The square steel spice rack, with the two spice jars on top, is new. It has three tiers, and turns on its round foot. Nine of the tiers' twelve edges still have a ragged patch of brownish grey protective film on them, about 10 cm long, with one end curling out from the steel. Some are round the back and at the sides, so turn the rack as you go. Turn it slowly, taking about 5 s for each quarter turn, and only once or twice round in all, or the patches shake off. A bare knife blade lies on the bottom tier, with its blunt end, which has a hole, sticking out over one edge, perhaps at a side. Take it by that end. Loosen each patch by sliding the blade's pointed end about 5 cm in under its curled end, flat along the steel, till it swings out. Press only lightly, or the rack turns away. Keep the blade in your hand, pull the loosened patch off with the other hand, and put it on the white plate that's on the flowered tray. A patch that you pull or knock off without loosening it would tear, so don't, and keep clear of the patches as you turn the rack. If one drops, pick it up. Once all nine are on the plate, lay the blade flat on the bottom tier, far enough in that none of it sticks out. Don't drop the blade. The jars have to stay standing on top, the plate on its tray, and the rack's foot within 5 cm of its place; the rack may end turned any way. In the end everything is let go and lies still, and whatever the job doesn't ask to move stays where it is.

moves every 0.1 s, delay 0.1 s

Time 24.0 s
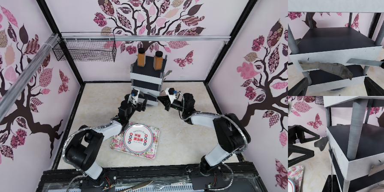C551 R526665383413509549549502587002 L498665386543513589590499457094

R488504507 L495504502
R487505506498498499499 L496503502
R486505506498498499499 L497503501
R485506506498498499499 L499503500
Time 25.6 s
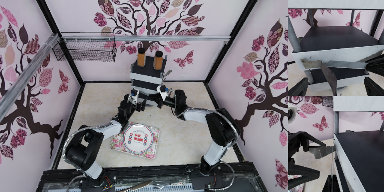C551 R514663385409507542542501591002 L497666386542514590590499457094

R502504494
R502504494
R502504494
R502504495
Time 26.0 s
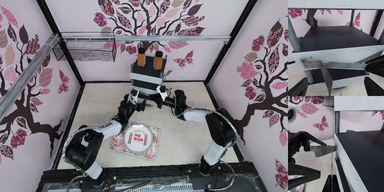C551 R514664385409508541542501591002 L497666386542514590590499457094

R502502496
R501500497
R501500498
hold
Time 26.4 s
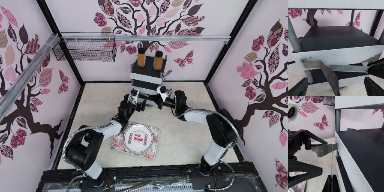C551 R514664384409509541542502591002 L497666386542514590590499457094

hold
hold
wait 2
L496499501501500500460
L492498503501500500460
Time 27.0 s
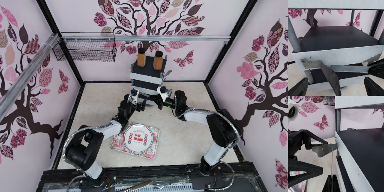C551 R514664384409509541542502591002 L497666386542514590590499457084

L488499504501500500460
L486500505500500500460
L487499504501501499460
L487497504501502499475
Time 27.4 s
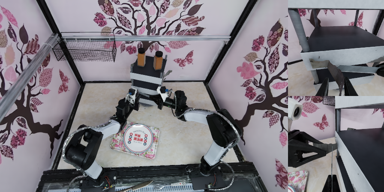C551 R514664384409509541542502591002 L493666388541514590591499459018

L491496501501502499491
L494495498502501499493
R512493494 L495494497502500500494
R524487488501500500499 L495494497502499500494
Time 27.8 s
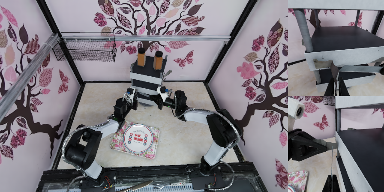C551 R514664383409509541541502591002 L492666389543514589590499457007

R533481484502500501499 L495494496
R538478485503499501499 L493496488500499500494
R539484485 L491498480499500501494
R535491485499497499499 L490500476498500501494
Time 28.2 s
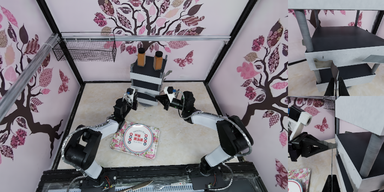C551 R525658379410506542543501590002 L491666387543514589590499457007

R534491486498496498499 L490504472494502504494
R533488486498494498499 L491510469490503507494
R532487487499494498499 L491516467487504509494
R525489489499494498499 L492523462482505512494
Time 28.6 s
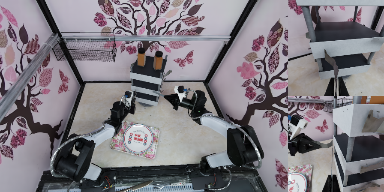C551 R537653376409506542542501591002 L488666380543520588590500456007

R519491491499494498499 L493530458478506514494
R510494494499494499499 L495528465481505511494
R511490496500495499499 L497529464480506512494
R513485497501495499499 L499530461479507513494
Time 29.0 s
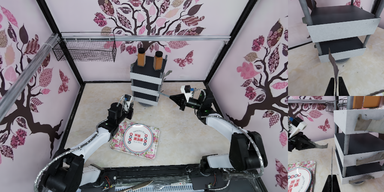C551 R544651373408508538539504592002 L485670371542538582588503453007

R517483499501496500499 L502527456477508514494
R518483500501495500499 L504520456477508514494
R517486501500495500499 L504520456477508515494
R516486503499495499499 L502524455475507516494
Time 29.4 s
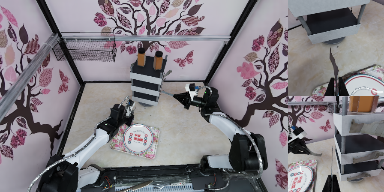C551 R550648373407508536537505593002 L486678360541560569584504446007

R516485503500494499499 L499526453475507517495
R516485504499494500499 L497525453475506517494
R516487505499494500499 L496524454475506517494
R516488505498495500499 L496523454475505517495
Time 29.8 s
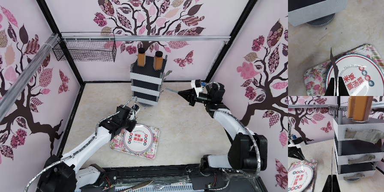C551 R555642374406508534534503594002 L488684348537578550579502438007

R515486506499495500499 L500526456477505517495
R514487505499495500499 L502528459479504515495
R510491504499495500499 L501524467483502512495
R508493503498496500499 L501521478489499508495
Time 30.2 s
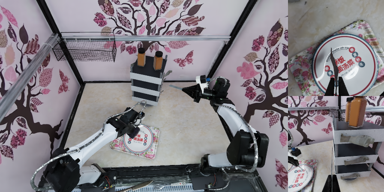C551 R560637376405508531531503595002 L491692336527592529573500431007

R506495501499496501499 L503516488495498504495
R506494501499497501499 L505514493497498502495
R505495502 L505515495498498501495
R505494503 L503516495498497501495
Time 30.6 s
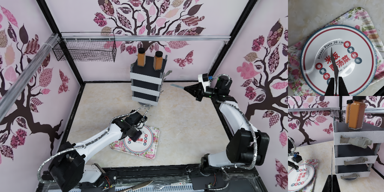C551 R562635376405508529529503596002 L493696333524594524572499430007

R504494503500498500499 L502515495499497502495
R504495503 L502513495499498501495
R504496503 L501512496499498502495
R504497502 L500513496498498502495
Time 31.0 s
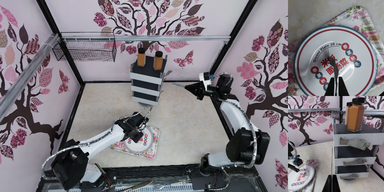C551 R563633377404508528529503596002 L495699332524594524572499430007

R504497503500498501499 L500512496498498502495
R503498503 L499509495498498501495
R502498503 L497507495499498501495
R502498502 L496505494499498502495
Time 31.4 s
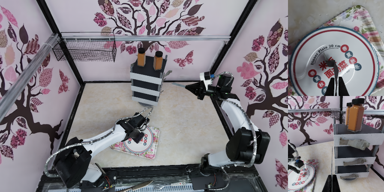C551 R563633377404508528528503596002 L496701332524594523572499430007

R502498503 L496505494498498502495
R502498503 L496504494498498502495
R502499502 L495504495498498502495
L495504495498498502495
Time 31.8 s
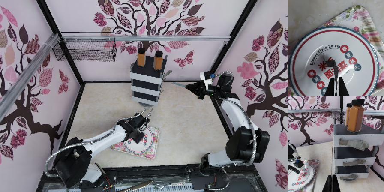C551 R564632377404507527528503596002 L496701332524594524572499431007

L496504495
L497502496
L498501498
hold
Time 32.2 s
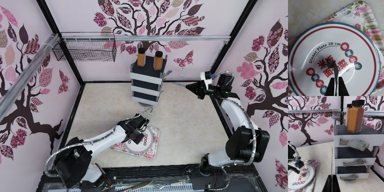C551 R564632377404507527527503596002 L496702331522595523573499432007

hold
hold
hold
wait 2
L500499501501500500540
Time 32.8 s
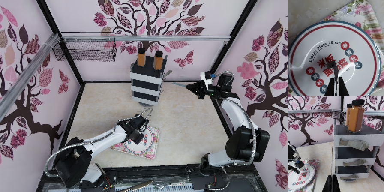C551 R564632377404507527527503596002 L495703331521595522573499432007

L500500500501500500540
L500499500501500499531
L500500500500500499506
hold
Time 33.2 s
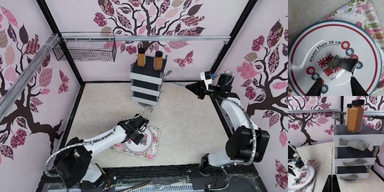C551 R564632377404507527527503596002 L495703331521595522573500432049

L502498501
L502498501
L502498501
L502498501
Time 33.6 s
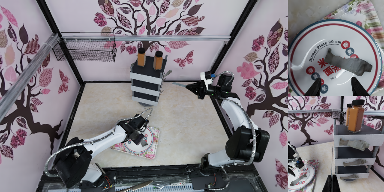C551 R564632377404507527527503596002 L495703331521595522573500432050

L502498501
L501477502502499500500
L500456503503497500500
L508451515510492498500
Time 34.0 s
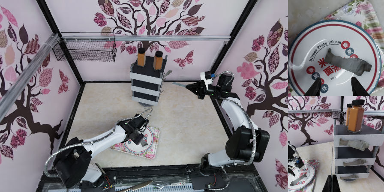C551 R564632377404507527527503596002 L495701331521595523574500432050

L514459525515487497500
L515480527516484498500
L515490531518482498500
L518491536520481497500
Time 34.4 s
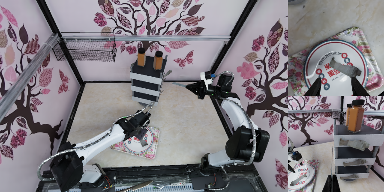C551 R564632377404507527527503596002 L500689336523590538579505439050

L520491539522481496500
L520490539523480495500
L520489540524480495500
L520488540525480494500
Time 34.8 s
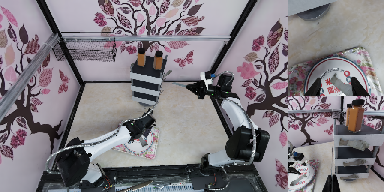C551 R564632377404507527527503596002 L505688345518581557588513454050

L519487540525480494500
L520484539526480493500
L520482539526480493500
L521480539527480492500
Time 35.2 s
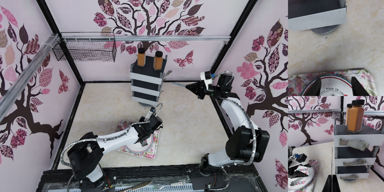C551 R564632377404507527527503596002 L511688354510567574594518471050

L520480538526480492500
L519481536526480492500
L519481535526480493500
L518482533526481493500
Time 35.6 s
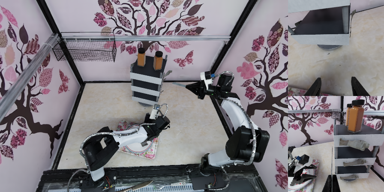C551 R564632377404507527527503596002 L518685364500548588598517490050

L518483532526481493500
L517484532525481493500
L517484533525481494500
L511486535521484495500
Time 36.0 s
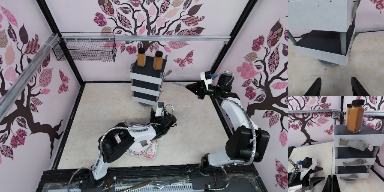C551 R564632377404507527527503596002 L525683374488528595599511509050

L504489534517486497500
L499491531513489498500
L496493525509491499500
L494496520505494500500
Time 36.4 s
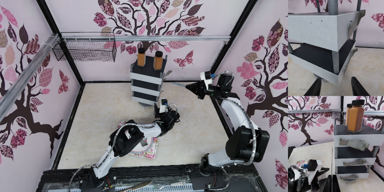C551 R564632377404507527527503596002 L528680383479513597598503520050

L495498517503496500500
L496501516502497501500
L496504516
L497507515
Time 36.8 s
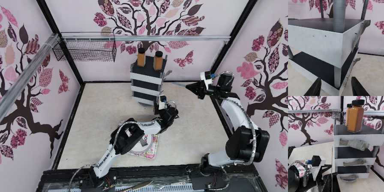C551 R564632377404507527527503596002 L527677387476509597597500524050

L498507514
L499507514
L500507514500500501500
L501508511
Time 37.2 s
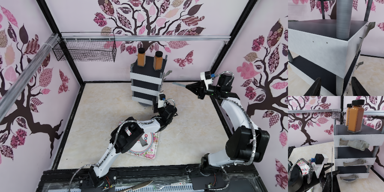C551 R564632377404507527527503596002 L525676390475509596597500525050

L502509509
L502509506
L502509506
L502509506
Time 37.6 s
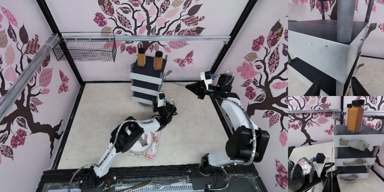C551 R564632377404507527527503596002 L525676391475509596597499525050

L502509506
L501508505
L500505503
hold
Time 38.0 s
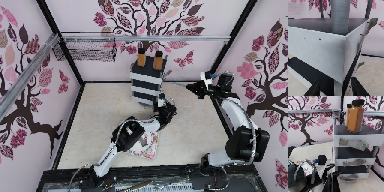C551 R564632377404507527527503596002 L525678393475509596597501525050

hold
hold
hold
hold
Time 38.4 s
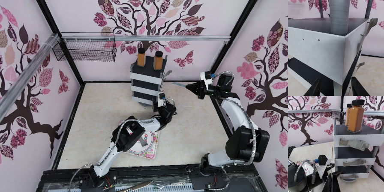C551 R564632377404507527527503596002 L526678393475509596597501525050

hold
L501499498500500500471
L501496497500500499471
L499495497501500499484
L498493496
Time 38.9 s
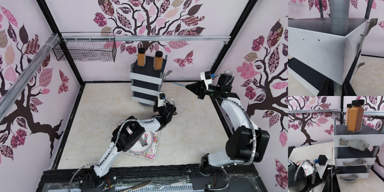C551 R564632377404507527527503596002 L526678393475509596597501525022

L497492496501502499500
L496493495501503499500
L493492494501504499500
L492488493501505498500
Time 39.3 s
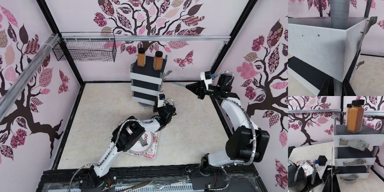C551 R564632377404507527527503596002 L525680393477509597597502523021

L489482493502506497500
L486480493502507497500
L484480493503507497500
L483480493503507497500
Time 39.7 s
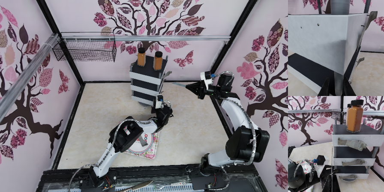C551 R564632377404507527527503596002 L524681391484510598599502516021

L482480494503507497500
L482480495503507497500
L482481495504507497500
L481481496504508497500
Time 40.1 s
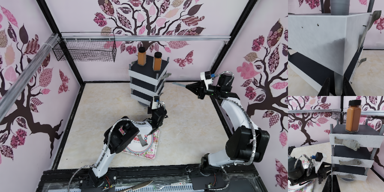C551 R564632377404507527527503596002 L520681390493511599600502507021

L480481496504508497500
L480481497504507497500
L480481498504507497500
L480481498504507497500
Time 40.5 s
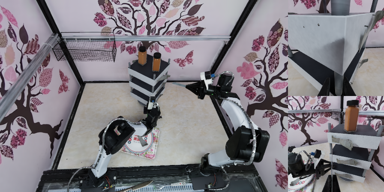C551 R564632377404507527527503596002 L516681389503511599600502497021

L479481499504507497500
L478481500504507497500
L478482500504507497500
L478482500504507498500
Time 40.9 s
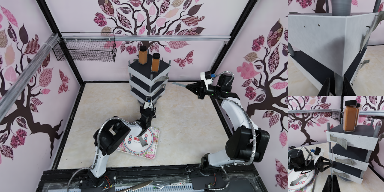C551 R564632377404507527527503596002 L512681389512512599599501488021

L478482501504506498500
L479482501504507498500
L480483501504507498500
L480483501504507498500
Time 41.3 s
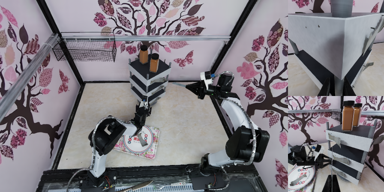C551 R564632377404507527527503596002 L507681390520512597598501479021

L481484502503507498500
L481485502503508498500
L482486502503508498500
L483488501503508498500
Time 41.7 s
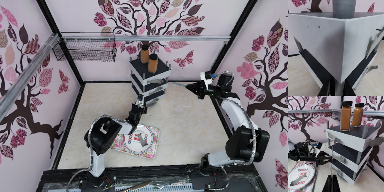C551 R564632377404507527527503596002 L502681392528513595596500471021

L484490502503508499500
L485492501502509499500
L486494502502509499500
L486496502501509499500
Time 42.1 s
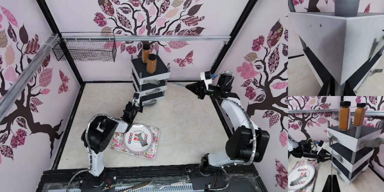C551 R564632377404507527527503596002 L498681394537513592593499463021

L486496503501509500500
L487498503501509500500
L488498504501509500500
L488498506501509499500
